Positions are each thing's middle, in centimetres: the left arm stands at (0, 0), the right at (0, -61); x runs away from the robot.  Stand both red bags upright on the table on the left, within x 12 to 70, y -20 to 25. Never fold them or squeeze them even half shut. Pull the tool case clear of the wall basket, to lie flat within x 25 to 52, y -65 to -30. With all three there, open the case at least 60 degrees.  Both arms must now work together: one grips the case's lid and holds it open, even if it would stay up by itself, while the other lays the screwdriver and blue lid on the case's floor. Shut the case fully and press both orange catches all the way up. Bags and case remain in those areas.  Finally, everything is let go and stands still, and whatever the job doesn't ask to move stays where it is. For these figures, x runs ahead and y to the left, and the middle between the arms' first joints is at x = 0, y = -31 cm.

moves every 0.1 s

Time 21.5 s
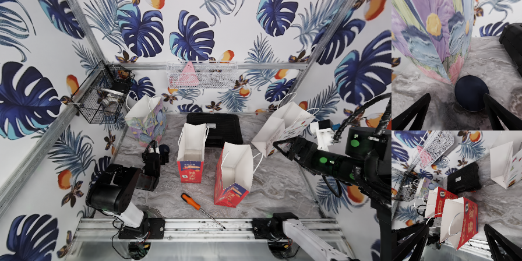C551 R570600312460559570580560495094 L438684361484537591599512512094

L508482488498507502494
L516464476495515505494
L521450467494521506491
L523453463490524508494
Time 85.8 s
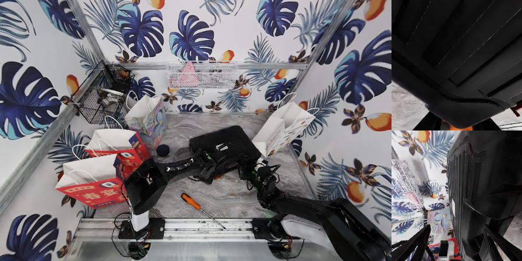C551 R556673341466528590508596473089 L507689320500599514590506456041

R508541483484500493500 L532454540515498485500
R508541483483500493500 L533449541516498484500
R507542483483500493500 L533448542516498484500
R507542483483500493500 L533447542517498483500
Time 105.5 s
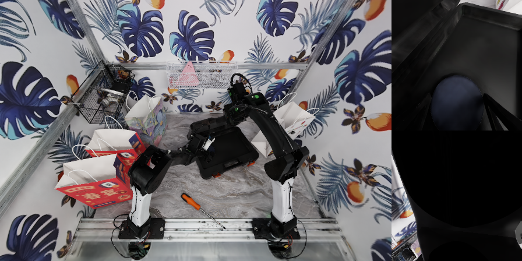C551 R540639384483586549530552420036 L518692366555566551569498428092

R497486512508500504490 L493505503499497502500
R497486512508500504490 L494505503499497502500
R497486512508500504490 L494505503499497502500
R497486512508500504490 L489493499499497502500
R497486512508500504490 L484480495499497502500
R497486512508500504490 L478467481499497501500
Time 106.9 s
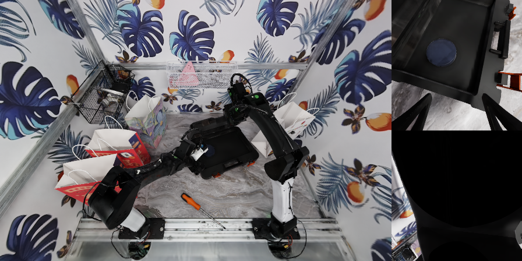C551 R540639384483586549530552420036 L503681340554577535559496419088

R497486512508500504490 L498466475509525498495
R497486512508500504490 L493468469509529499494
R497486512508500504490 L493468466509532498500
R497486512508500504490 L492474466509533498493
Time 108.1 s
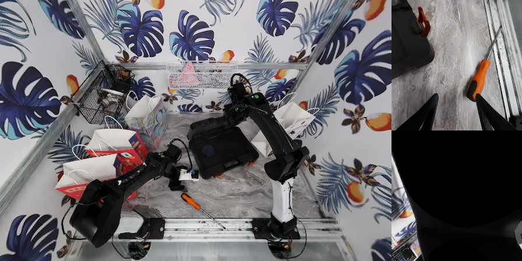C551 R540639384483586549530552420036 L487682308552584483483490402066

R497486512508500504490 L498479484510524493500
R497486512508500504490 L500479487510523493500
R497486512508500504490 L501479488510522493500
R497486512508500504490 L504478495510517492500
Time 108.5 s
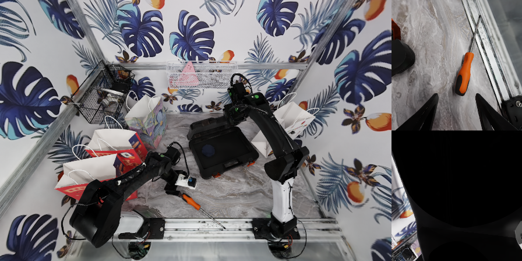C551 R540639384483586549530552420036 L483682301547584473466489407066

R497486512508500504490 L505479497510516492494
R497486512508500504490 L506480498510514492494
R497486512508500504490 L506481498509514492500
R497486512508500504490 L506482499509513492500
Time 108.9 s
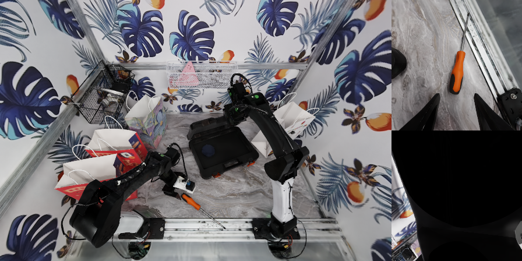C551 R540639384483586549530552420036 L482681298544584468457488410061

R497486512508500504490 L506482499509513492500
R497486512508500504490 L506482499509513492500
R497486512508500504490 L506483499509512493500
R497486512508500504490 L508484502509509493500
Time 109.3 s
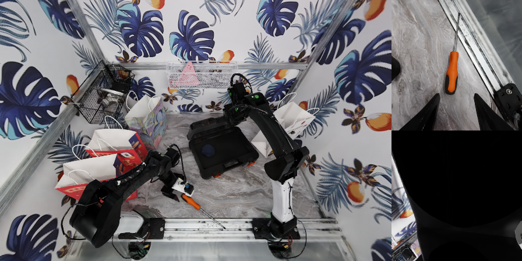C551 R540639384483586549530552420036 L481680296542583465451488414061

R497486512508500504490 L508484505509507493500
R497486512508500504490 L509485507509505493500
R497486512508500504490 L509485508510505493500
R497486512508500504490 L509485508510505493500
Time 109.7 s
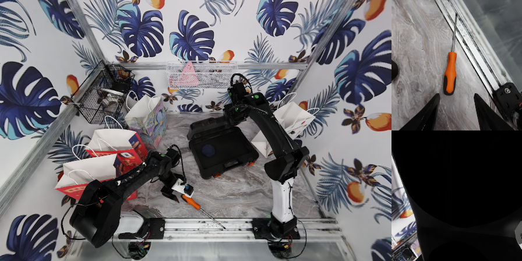C551 R540639384483586549530552420036 L481680295542583464449488415061

R497486512508500504490 L509485508510505493500
R497486512508500504490 L508486508508504493500
R497486512508500504490 L506491506506502495500
R497486512508500504490 L504496503503501497500
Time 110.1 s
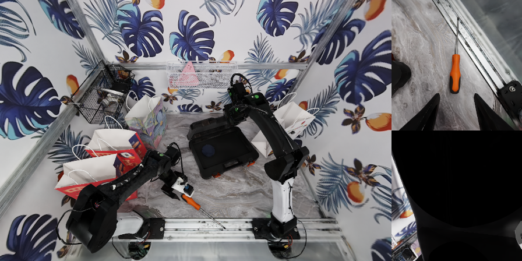C551 R540639384483586549530552420036 L482677297544584468445497416061

R497486512508500504490 L503498501
R497486512508500504490 L502499501
R497486512508500504490
R497486512508500504490
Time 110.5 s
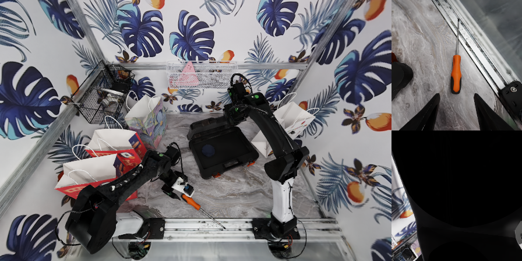C551 R540639384483586549530552420036 L483676297545584469445498417061

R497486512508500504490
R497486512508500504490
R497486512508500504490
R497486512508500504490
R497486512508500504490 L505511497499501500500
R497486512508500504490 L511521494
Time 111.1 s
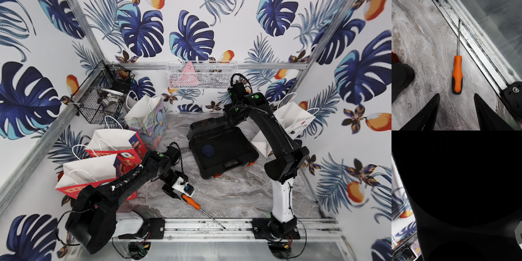C551 R540639384483586549530552420036 L484677297546583469444500417061

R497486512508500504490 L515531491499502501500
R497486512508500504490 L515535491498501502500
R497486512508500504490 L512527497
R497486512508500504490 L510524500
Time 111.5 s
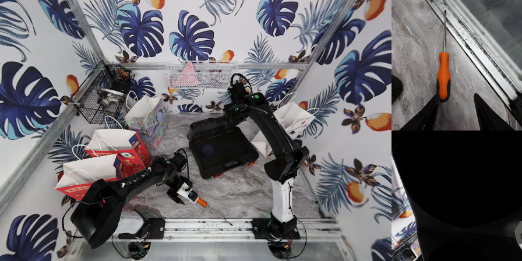C551 R540639384483586549530552420036 L488685294545583467441500420061

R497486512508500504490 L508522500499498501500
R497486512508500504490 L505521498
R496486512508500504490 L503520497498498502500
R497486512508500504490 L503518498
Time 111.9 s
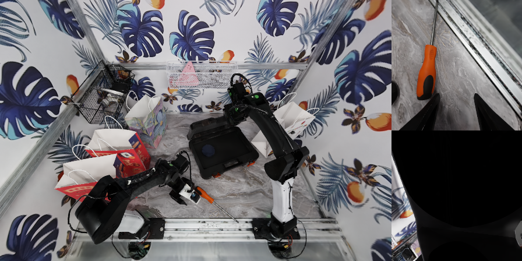C551 R540639384483586549530552420036 L490689294545583468441501419061

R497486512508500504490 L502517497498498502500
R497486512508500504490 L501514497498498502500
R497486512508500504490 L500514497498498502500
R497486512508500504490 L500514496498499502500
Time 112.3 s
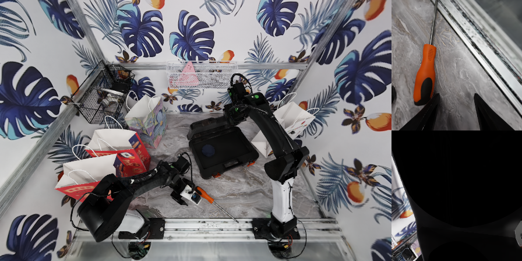C551 R540639384483586549530552420036 L491692294546583468441502419061

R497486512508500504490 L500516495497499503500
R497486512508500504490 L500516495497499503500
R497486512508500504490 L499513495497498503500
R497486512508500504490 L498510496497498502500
